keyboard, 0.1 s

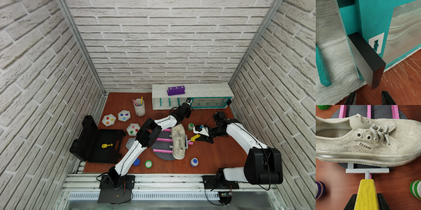R 250 765 348, -69 72 5, 7 0 100, 22. L 232 815 623, 44 44 78, 86 2 -50, 33. Camera 879, 0 78 63, 100 0 0

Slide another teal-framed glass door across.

R> x22 L> a8 r7 s5 k1
